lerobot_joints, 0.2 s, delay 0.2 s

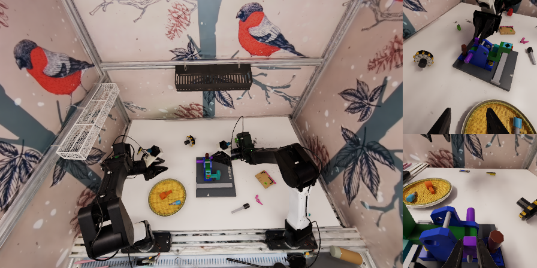R joints 22 118 63 17 -63 -36, 361 4 102, -1 96 -29, 100 1 0, 13. L joints 16 76 52 -51 58 72, 279 238 186, 37 -77 -51, -90 -44 1, 40. Camera -119 63 883, 64 0 -77, -2 -100 -1
{"right_j1.pos": 22.4, "right_j2.pos": 118.1, "right_j3.pos": 62.7, "right_j4.pos": 17.0, "right_j5.pos": -62.8, "right_j6.pos": -36.0, "right_grip.pos": 15, "left_j1.pos": 16.1, "left_j2.pos": 76.2, "left_j3.pos": 52.2, "left_j4.pos": -50.7, "left_j5.pos": 58.2, "left_j6.pos": 71.8, "left_grip.pos": 45}

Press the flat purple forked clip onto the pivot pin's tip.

{"right_j1.pos": 22.6, "right_j2.pos": 118.5, "right_j3.pos": 62.7, "right_j4.pos": 16.3, "right_j5.pos": -61.2, "right_j6.pos": -36.8, "right_grip.pos": 0, "left_j1.pos": 15.5, "left_j2.pos": 74.5, "left_j3.pos": 51.1, "left_j4.pos": -50.9, "left_j5.pos": 54.9, "left_j6.pos": 70.7, "left_grip.pos": 55}
